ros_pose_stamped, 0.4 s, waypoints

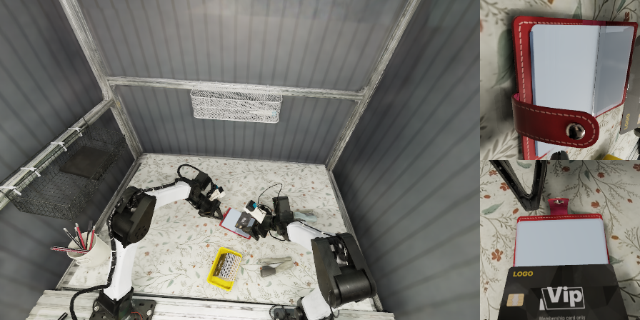R 323 -114 64, 32 72 -62, 91 -42 -1, 84. L 347 16 40, -18 -68 -71, -26 -67 70, 0. Camera -78 -69 843, 70 1 -71, 5 -100 3
right_pose: {position: {x: 0.3233, y: -0.1145, z: 0.0638}, orientation: {x: -0.757, y: -0.484, z: -0.367, w: 0.240}}
right_gripper: {position: 0.0845}
left_pose: {position: {x: 0.3469, y: 0.0156, z: 0.0401}, orientation: {x: 0.912, y: -0.158, z: -0.031, w: 0.377}}
left_gripper: {position: 0.0000}

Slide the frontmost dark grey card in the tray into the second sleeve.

right_pose: {position: {x: 0.3261, y: -0.1061, z: 0.0451}, orientation: {x: -0.734, y: -0.473, z: -0.405, w: 0.271}}
right_gripper: {position: 0.0821}
left_pose: {position: {x: 0.3471, y: 0.0171, z: 0.0311}, orientation: {x: 0.910, y: -0.164, z: -0.037, w: 0.378}}
